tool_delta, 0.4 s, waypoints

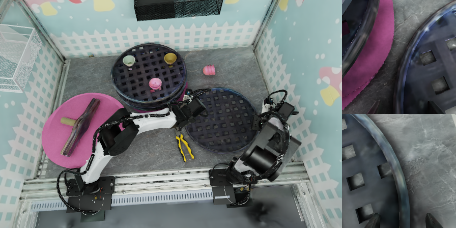R 402 873 399, 11 87 48, 98 0 -21, 52. L 56 874 469, 11 77 63, 98 2 -21, 50. Camera 899, -2 89 46, 100 2 0

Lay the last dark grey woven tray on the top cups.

R497498504502499500468 L496499502499498500471
